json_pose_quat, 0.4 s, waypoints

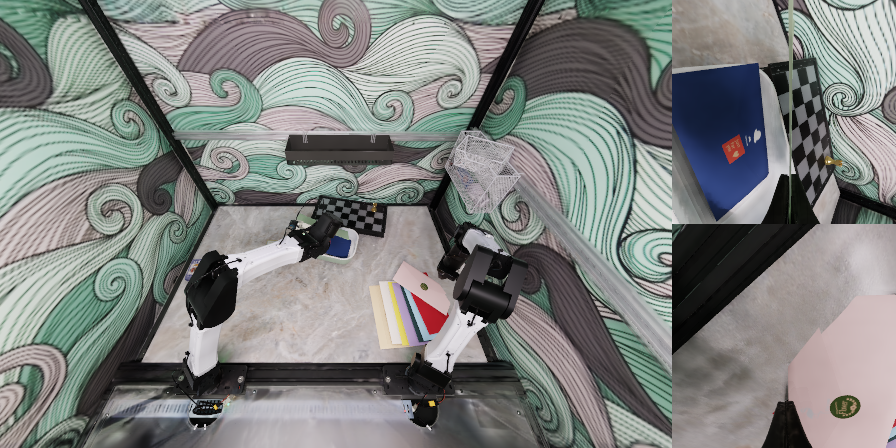R 321 -469 45, -4 3 -100, -79 61 6, 0. L 460 -9 160, 82 1 -58, 54 -36 76, 2. Camera -59 -63 801, 65 0 -76, 0 -100 0
{"right": {"position": [0.321, -0.469, 0.045], "rotation": [0.013, 0.439, -0.898, -0.025], "gripper": 0.000}, "left": {"position": [0.460, -0.009, 0.160], "rotation": [0.258, 0.730, 0.505, 0.381], "gripper": 0.002}}

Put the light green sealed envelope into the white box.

{"right": {"position": [0.320, -0.467, 0.048], "rotation": [0.016, 0.433, -0.901, -0.031]}, "left": {"position": [0.454, -0.010, 0.103], "rotation": [0.234, 0.749, 0.492, 0.376], "gripper": 0.000}}
